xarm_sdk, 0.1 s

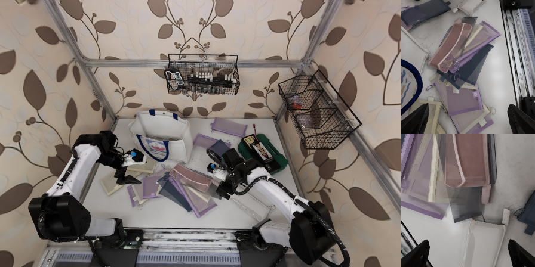R 204 -156 114, 13 27 -95, 87 -50 -2, 92. L 222 208 216, -2 -66 -75, -100 2 1, 93. Camera -122 -57 896, 63 1 -78, 1 -100 -1
right.set_servo_cartesian([204.4, -156.2, 113.9, -178.5, -17.4, 59.7])
right.set_gripper_position(839)
left.set_servo_cartesian([222.3, 207.7, 216.1, 179.4, -41.6, -90.6])
left.set_gripper_position(847)

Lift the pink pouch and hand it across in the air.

right.set_servo_cartesian([235.0, -104.1, 108.4, -179.0, -27.6, 60.0])
right.set_gripper_position(850)
left.set_servo_cartesian([222.3, 207.7, 216.1, 179.4, -41.8, -90.6])
left.set_gripper_position(850)
